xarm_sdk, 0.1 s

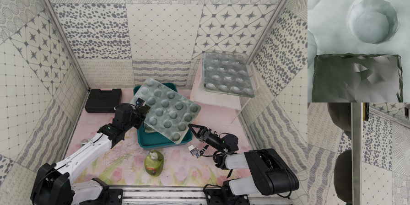R 282 -136 208, 56 82 13, -39 12 91, 4. L 352 124 226, 79 -38 -48, -51 -84 -17, 51. Camera -119 55 884, 64 0 -77, 0 -100 0
right.set_servo_cartesian([281.5, -136.3, 208.0, 81.9, 22.8, 142.8])
right.set_gripper_position(33)
left.set_servo_cartesian([351.9, 123.8, 225.8, -161.1, -59.3, -47.7])
left.set_gripper_position(465)

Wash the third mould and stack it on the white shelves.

right.set_servo_cartesian([278.8, -136.0, 214.6, 80.3, 24.2, 142.3])
right.set_gripper_position(0)
left.set_servo_cartesian([346.3, 121.6, 220.1, -162.7, -58.5, -46.4])
left.set_gripper_position(425)
